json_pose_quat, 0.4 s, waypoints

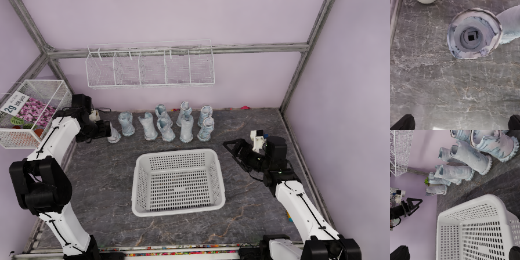R 326 -193 216, 65 67 -37, -1 -47 -88, 88. L 459 359 170, 42 11 -90, 23 -97 -1, 83. Camera -116 -50 876, 64 -1 -77, -3 -100 -1
{"right": {"position": [0.326, -0.193, 0.216], "rotation": [0.479, -0.806, 0.182, -0.296], "gripper": 0.088}, "left": {"position": [0.459, 0.359, 0.170], "rotation": [0.033, -0.968, -0.112, -0.222], "gripper": 0.083}}

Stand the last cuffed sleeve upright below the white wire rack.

{"right": {"rotation": [0.480, -0.806, 0.182, -0.296], "gripper": 0.089}, "left": {"position": [0.441, 0.355, 0.189], "rotation": [0.032, -0.964, -0.113, -0.238]}}
